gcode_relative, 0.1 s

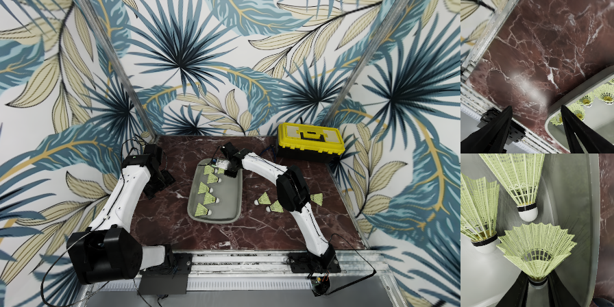R 431 49 39, 31 21 -93, 93 -26 25, 26. L 261 344 159, 12 11 -99, 70 -72 0, 74. Camera -43 58 798, 62 -2 -78, -1 -100 2

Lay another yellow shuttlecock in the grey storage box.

T1 G91 G1 X0.3 Y0.1 Z-1.5 A0.0 B0.0 C0.0 S12.2
T2 G91 G1 X0.0 Y0.0 Z0.0 A0.0 B0.0 C0.0 S73.9
